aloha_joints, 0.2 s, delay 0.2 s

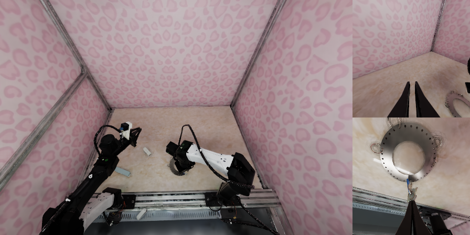R joints 55 91 67 -70 0 30, 151 -94 92, -3 -6 -100, 43 -90 4, 1. L joints -10 55 31 17 25 2, 327 174 261, 81 -57 -11, -57 -82 2, 11. Camera -101 -45 888, 63 0 -77, -2 -100 -1
[-0.168, 0.964, 0.549, 0.300, 0.445, 0.039, 0.12, 0.958, 1.586, 1.171, -1.216, 0.007, 0.515, 0.01]

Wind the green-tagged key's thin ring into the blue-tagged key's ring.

[-0.168, 0.964, 0.549, 0.300, 0.445, 0.039, 0.12, 0.915, 1.700, 1.190, -1.074, 0.008, 0.467, 0.00]
